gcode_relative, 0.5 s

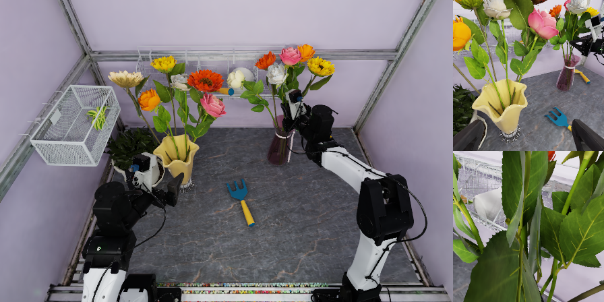R 567 -137 297, 90 43 -5, 43 -87 23, 4. L 260 233 324, 90 -40 -15, -40 -92 1, 88. Camera -139 64 889, 64 0 -77, 0 -100 0

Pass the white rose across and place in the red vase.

T1 G91 G1 X0.1 Y-0.6 Z-0.1 A0.3 B0.0 C-0.1 S0.0
T2 G91 G1 X0.0 Y0.0 Z0.0 A0.0 B0.0 C0.0 S88.7
